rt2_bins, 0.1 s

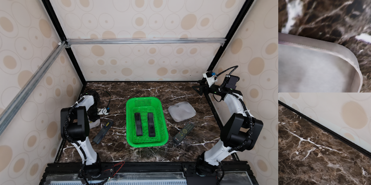R 455 -339 274, 71 62 -34, 66 -75 0, 75. L 310 379 58, -8 21 -98, -89 -46 -3, 9. Camera -129 65 881, 65 -1 -76, -1 -100 1

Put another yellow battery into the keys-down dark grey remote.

0 128 128 128 128 128 128 50 128 120 131 123 120 139 255
